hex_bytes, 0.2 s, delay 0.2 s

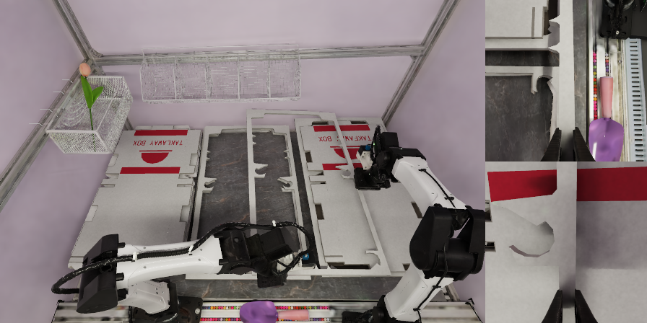R 378 763 469, -8 96 27, 100 8 2, 13. L 85 736 183, 50 86 1, 2 1 -100, 12. Camera 876, -3 79 61, 100 3 0

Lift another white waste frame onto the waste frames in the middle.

7FC68C8137FD7FA80BFFF6BF80475A7FE7D37F6FFF
